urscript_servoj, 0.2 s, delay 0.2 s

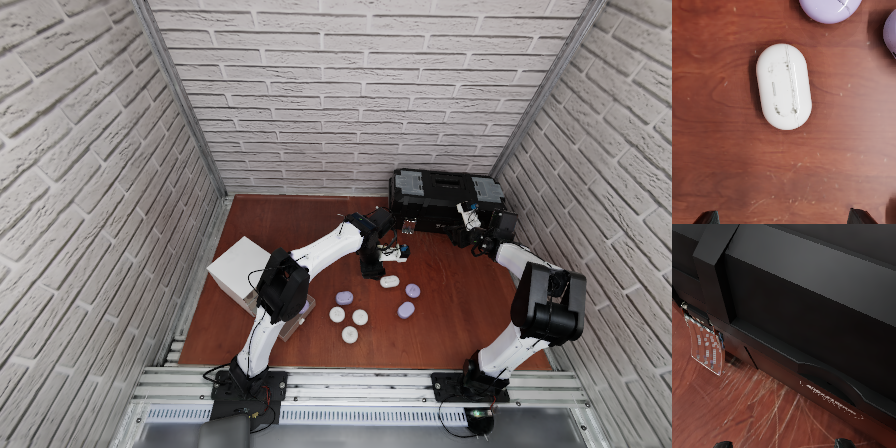R joints -16 98 61 -1 -36 -24, 468 -337 140, 76 38 -52, 44 -90 -1, 43. L joints -45 123 111 -63 11 42, 315 -58 109, 4 -31 -95, -100 -3 -3, 57. Camera -121 81 877, 63 -1 -78, 0 -100 2
servoj([-0.2742, 1.7177, 1.0672, -0.0135, -0.6346, -0.4181]) # right
rq_move(129) # right
servoj([-0.7796, 2.1511, 1.9390, -1.0994, 0.1877, 0.7295]) # left
rq_move(88) # left

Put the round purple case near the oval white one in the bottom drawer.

rq_move(128) # right
servoj([-0.8988, 2.3262, 2.1371, -1.0878, 0.1172, 0.4508]) # left
rq_move(92) # left
